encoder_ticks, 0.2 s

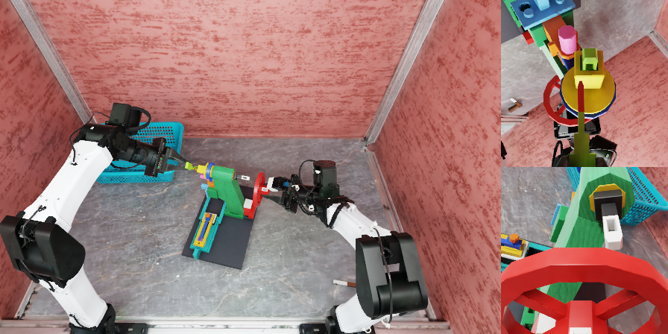R joints 7 88 49 5 -56 -54, 357 -123 178, 36 87 -33, 89 -22 39, 28. L joints -9 102 104 -64 46 -86, 378 115 272, 19 -76 -62, 84 -21 51, 16. Camera -123 -66 882, 63 -1 -78, 0 -100 1
2125,3055,2610,2103,1408,1438,28,1942,3209,3228,1325,2575,1072,16

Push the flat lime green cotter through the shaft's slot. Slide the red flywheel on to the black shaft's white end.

2132,3052,2631,2179,1382,1443,22,1943,3208,3236,1329,2584,1070,10
